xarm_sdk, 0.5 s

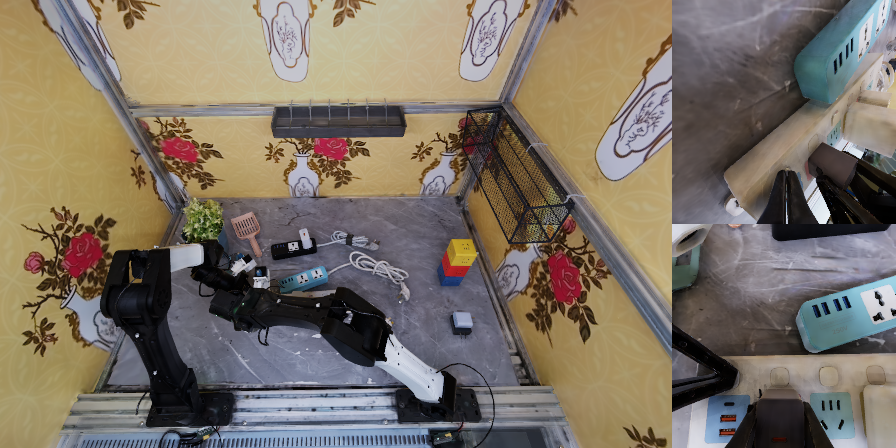R 259 141 60, 59 1 -81, 4 -100 2, 27. L 286 192 42, -15 -70 -70, -13 -69 72, 0. Camera -134 -62 882, 65 0 -76, -1 -100 -1
right.set_servo_cartesian([259.2, 141.1, 59.9, 178.9, -36.1, 2.9])
right.set_gripper_position(252)
left.set_servo_cartesian([286.4, 191.6, 42.2, 134.3, 0.7, -11.2])
left.set_gripper_position(0)

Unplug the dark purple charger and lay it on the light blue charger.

right.set_servo_cartesian([262.3, 144.7, 92.8, 179.7, -38.8, 2.4])
right.set_gripper_position(0)
left.set_servo_cartesian([285.3, 198.3, 30.0, 137.8, 0.9, -12.6])
